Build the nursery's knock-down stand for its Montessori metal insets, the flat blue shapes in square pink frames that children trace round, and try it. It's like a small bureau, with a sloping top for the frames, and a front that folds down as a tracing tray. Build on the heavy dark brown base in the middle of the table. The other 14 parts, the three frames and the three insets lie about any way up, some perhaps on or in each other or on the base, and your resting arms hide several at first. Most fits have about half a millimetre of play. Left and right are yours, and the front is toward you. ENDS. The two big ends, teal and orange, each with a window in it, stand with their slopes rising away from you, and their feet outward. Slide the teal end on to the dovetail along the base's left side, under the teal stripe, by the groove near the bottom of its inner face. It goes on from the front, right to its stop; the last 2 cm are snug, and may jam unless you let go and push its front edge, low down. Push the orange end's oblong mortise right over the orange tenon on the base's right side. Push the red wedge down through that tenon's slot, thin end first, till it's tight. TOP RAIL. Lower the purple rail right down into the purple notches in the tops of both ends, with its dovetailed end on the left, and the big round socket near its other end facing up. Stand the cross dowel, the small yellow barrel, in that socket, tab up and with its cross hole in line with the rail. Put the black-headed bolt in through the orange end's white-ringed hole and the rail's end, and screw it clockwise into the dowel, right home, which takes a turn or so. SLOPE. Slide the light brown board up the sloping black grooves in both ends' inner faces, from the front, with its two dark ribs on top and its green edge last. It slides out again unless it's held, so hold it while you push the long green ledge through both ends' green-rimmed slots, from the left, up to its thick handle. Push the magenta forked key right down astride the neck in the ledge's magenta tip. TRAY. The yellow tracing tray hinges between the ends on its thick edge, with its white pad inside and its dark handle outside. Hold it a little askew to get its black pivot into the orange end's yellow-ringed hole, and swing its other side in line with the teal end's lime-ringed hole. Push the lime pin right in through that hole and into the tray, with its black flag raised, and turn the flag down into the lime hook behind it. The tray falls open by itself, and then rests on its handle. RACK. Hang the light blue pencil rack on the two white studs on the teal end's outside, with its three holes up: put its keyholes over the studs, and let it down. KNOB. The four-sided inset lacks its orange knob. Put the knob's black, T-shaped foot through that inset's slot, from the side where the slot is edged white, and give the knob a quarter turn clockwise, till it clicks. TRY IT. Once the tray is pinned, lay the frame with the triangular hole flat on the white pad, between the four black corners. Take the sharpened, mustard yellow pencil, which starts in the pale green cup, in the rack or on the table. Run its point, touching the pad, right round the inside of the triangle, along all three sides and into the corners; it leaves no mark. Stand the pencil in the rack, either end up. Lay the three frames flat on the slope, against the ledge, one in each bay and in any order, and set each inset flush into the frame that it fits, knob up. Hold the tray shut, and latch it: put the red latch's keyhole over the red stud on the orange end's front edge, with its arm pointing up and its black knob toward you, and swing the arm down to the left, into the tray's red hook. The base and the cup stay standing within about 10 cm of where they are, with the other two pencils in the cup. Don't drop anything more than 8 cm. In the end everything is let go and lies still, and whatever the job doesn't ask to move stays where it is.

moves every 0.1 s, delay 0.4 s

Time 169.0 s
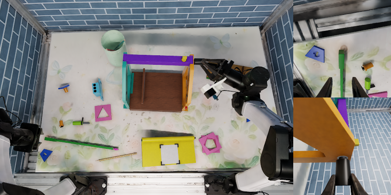C575 R551663333415502553498400501023 L387694262498600502515498599033

R496501499
R496501499
R496501499
R496501499
R497501499
R498501499
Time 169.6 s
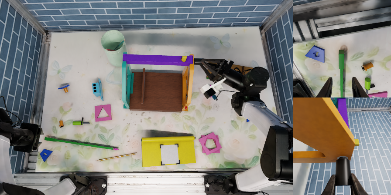C575 R551663333416502554498400501023 L387694262498600502515498599033

R498501499
R498501499
R498501497500490500506
R498501494500482500500
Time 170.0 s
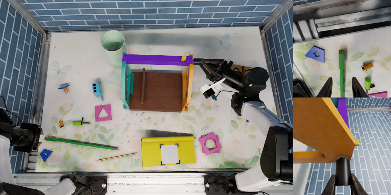C575 R551663332416502554498400500023 L387694262498600502515498599033

R499501495500476500500
R499501494500472500500
R500500500500500500500
R500500500500500500500
hold
R501500502
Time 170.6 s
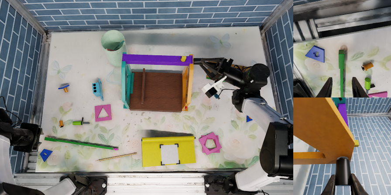C575 R550663333409501541498400500024 L387694262498600502515498599033

hold
R499500500490483503490
R498500498480469507490
R499500499474474509490
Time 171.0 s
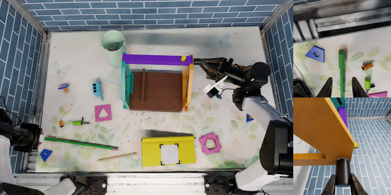C575 R550663332410501544498400500024 L387694262498600502515498599033

R500499496471484509490
R502498492469491508490
R502498492469493507490
R502497492472493507490
R502497493473494506490
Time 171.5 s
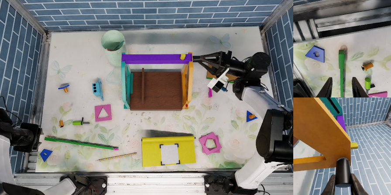C575 R550663335404501527505402520023 L387694262498600502515498599033

R500500500500500500490
R500500500500500500490
hold
hold
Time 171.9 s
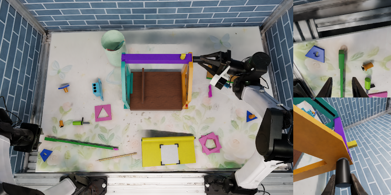C575 R549664334403500525510408538023 L387694262498600502515498599033

hold
R500500499499499500518
R500500499499499500518
R501500499499500500512
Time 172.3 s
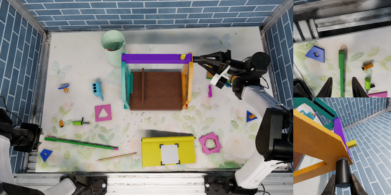C575 R549664334403500525509408537023 L387694262498600502515498599033

R506500501
R508500502
R507500502
R506500501
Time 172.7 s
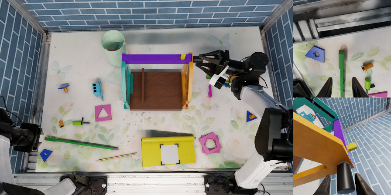C575 R547664334403500523509408537039 L387694262498600502515498599033

R504499501
hold
hold
hold
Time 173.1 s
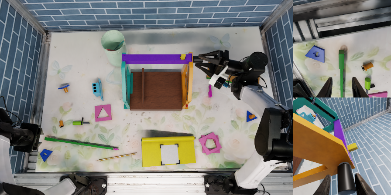C575 R548664334403501525509408538039 L387694262498600502515498599033

hold
hold
hold
hold
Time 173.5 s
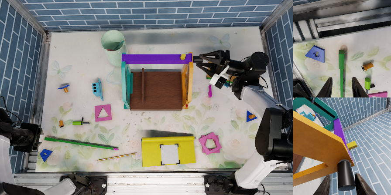C575 R549664334403501525509408538039 L387694262498600502515498599033

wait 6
R500501500502500500500
R500500499511499497500
R500500499521498495500
R501500499533498492500
R501500499543497489500
R502500500546498489500
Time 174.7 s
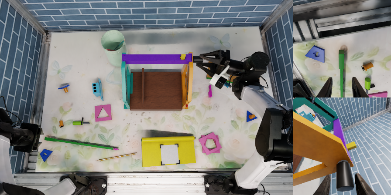C575 R549663334403500525508406533039 L387694262498600502515498599033

R502500501544498489500
R503500502536498492500
R502501502529498493500
R502502502519499496500
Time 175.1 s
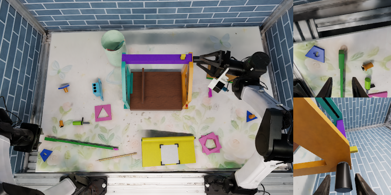C575 R549663334403501523499400496039 L387694262498600502515498599033

R502504502512499497500
R502505502506499498500
R502505502503500499500
R502505502
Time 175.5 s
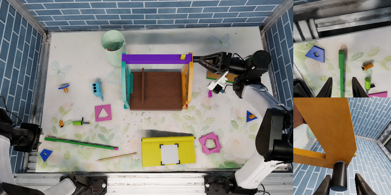C575 R549661335402501522493405469039 L387694262498600502515498599033

R501504502
R501504502
R501504502
R501504502
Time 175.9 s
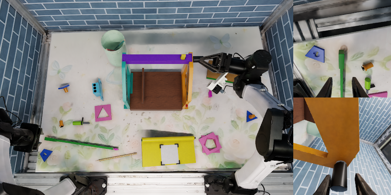C575 R549662335402501521492407465039 L387694262498600502515498599033

R500504502
R500504501
R500504501
R500502501
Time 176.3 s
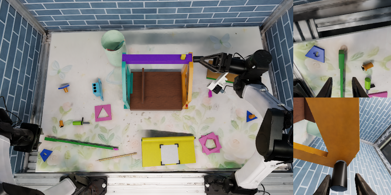C575 R549661335402501522492407465039 L387694262498600502515498599033

hold
hold
hold
hold
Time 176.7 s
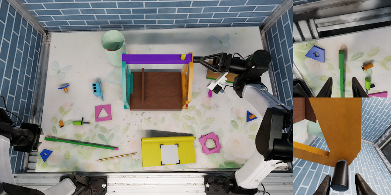C575 R550662335402501522492407465039 L387694262498600502515498599033

R499501501500500500495
R499501502500500500495
R499501502500500500491
R499501501500500500491
R499501500500500500491
R499500500500500500491
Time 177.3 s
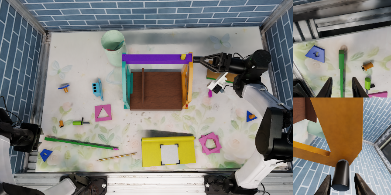C575 R550663335402501522492407465035 L387694262498600502515498599033

R499500500497500501491
R499500500495500501495
R497500500476500505495
R495500499457499509495
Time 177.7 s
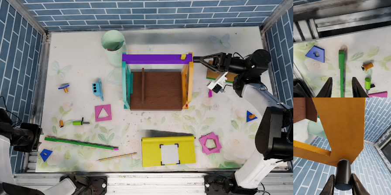C575 R550663336402501522492407465026 L387694262498600502515498599033

R496500499443499513506
R497499499436499514500
R498498500434500515500
R497498500432500515500
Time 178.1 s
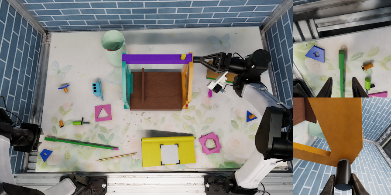C575 R550663335402501521496401486026 L387694262498600502515498599033

R497497500432500515500
R497497500432500515500
R497497500430500515500
R497496500429500515500
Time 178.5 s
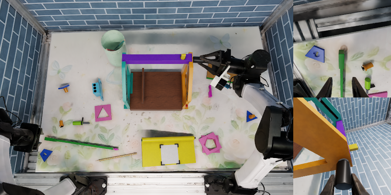C575 R549664334402500520509411544026 L387694262498600502515498599033

R500500500500500500500
R500500500500500500500
R500500500505500499500
hold
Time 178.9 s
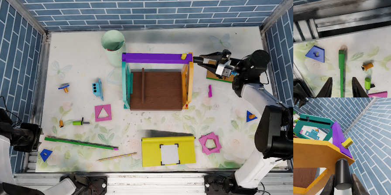C575 R549664334402500520516444581027 L387694262498600502515498599033

hold
R497498500484499503490
R495495500470499506490
R496495500465499507490
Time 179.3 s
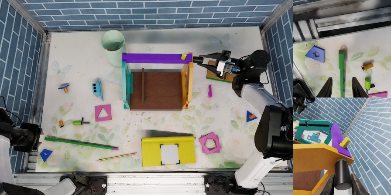C575 R549663334402500520516444581026 L387694262498600502515498599033

R496495500465500507490
R500500500500500500490
R500500500500500500490
hold
hold
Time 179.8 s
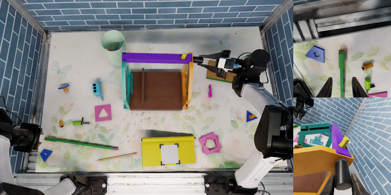C575 R549663333402500518517459590026 L387694262498600502515498599033

hold
R499500500500500500514
R500500500500500500514
R500500500500500500511
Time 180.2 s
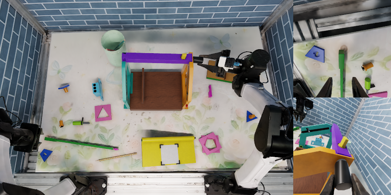C575 R549663333402500518517458589026 L387694262498600502515498599033

hold
hold
hold
hold
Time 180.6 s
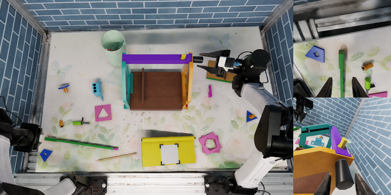C575 R549663333402500518517458589039 L387694262498600502515498599033

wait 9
R500500500502500500500
R500500500512500498500
R500500500523501495500
R500499500537501492500
R500499500547501490500
R500496500556501489500
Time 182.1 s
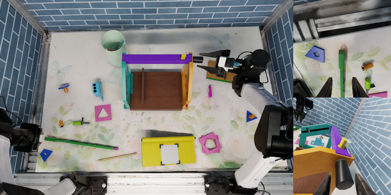C575 R549663333402500518516454587039 L387694262498600502515498599033

R500494500563502487500
R500493500567502486500
R500493500570502486500
R500492500563502487500
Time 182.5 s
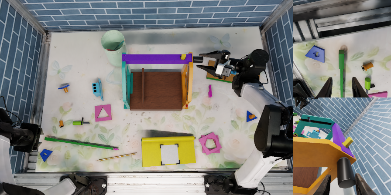C575 R549665334402501518512426566039 L387694262498600502515498599033

R499491499557502488500
R499491498545501490500
R499492497535500492500
R499492496523500495500
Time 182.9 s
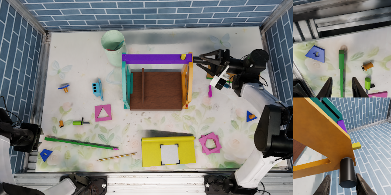C575 R549665336402501521501401510039 L387694262498600502515498599033

R499493496515500497500
R499493495509499498500
R499493495506499499500
R499494495504500499500
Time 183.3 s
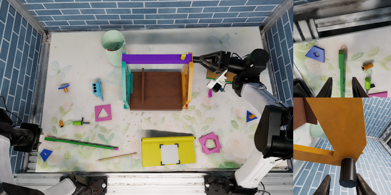C575 R550665337403501523493404473040 L387694262498600502515498599033

R499494495503500499500
R499494495
R499494496
R499495498
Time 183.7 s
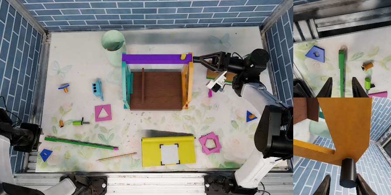C575 R550665337403501523491406467040 L387694262498600502515498599033

R499498499
hold
hold
hold
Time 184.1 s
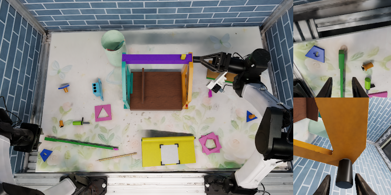C575 R550663336403501523491407465040 L387694262498600502515498599033

hold
hold
R499499500501499501495
R499498499501498501495
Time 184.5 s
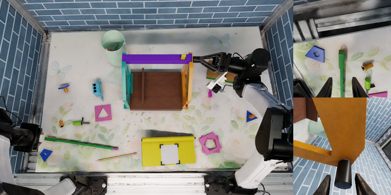C575 R549663336403501523491406466040 L387694262498600502515498599033

R499499499501498501491
R500503500500499500491
R500505501499499500491
R500503500500498500491
R500502499499498500491
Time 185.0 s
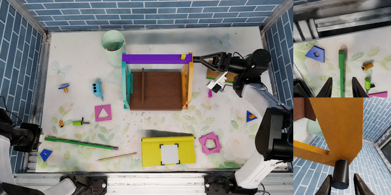C575 R549662336403500523491407465031 L387694262498600502515498599033

R500501499497498501491
R498501499478498505495
R497501500459498509495
R498501499446498512495
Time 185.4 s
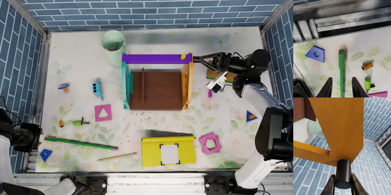C575 R549662336403501523491406467024 L387694262498600502515498599033

R497500499439498514506
R497499499436498514500
R497499499435498514500
R497497499435498515500
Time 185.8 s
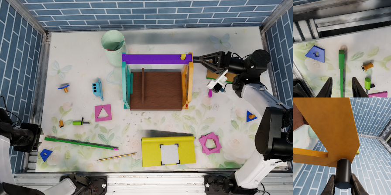C575 R549663336403501523500400502024 L387694262498600502515498599033

R497496499433498515500
R497495499433499515500
R500500500500500500500
R500500500500500500500
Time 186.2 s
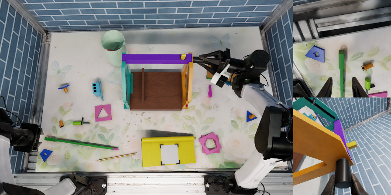C575 R549664335402500522513420558024 L387694262498600502515498599033

R500500500506500499500
hold
hold
R499498500484500503490
